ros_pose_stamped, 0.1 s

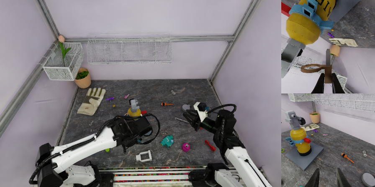R 271 -188 240, 70 68 -24, 70 -72 0, 31. L 237 153 243, 77 25 -58, -53 75 -38, 11. Camera -110 67 878, 63 -2 -77, -2 -100 0
right_pose: {position: {x: 0.2712, y: -0.1883, z: 0.2400}, orientation: {x: -0.728, y: -0.297, z: -0.572, w: 0.233}}
right_gripper: {position: 0.0313}
left_pose: {position: {x: 0.2372, y: 0.1527, z: 0.2426}, orientation: {x: -0.350, y: 0.817, z: -0.040, w: 0.456}}
left_gripper: {position: 0.0112}

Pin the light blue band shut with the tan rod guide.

right_pose: {position: {x: 0.2712, y: -0.1883, z: 0.2400}, orientation: {x: -0.729, y: -0.296, z: -0.572, w: 0.232}}
right_gripper: {position: 0.0317}
left_pose: {position: {x: 0.2490, y: 0.1242, z: 0.2363}, orientation: {x: -0.228, y: 0.838, z: 0.019, w: 0.495}}
left_gripper: {position: 0.0000}
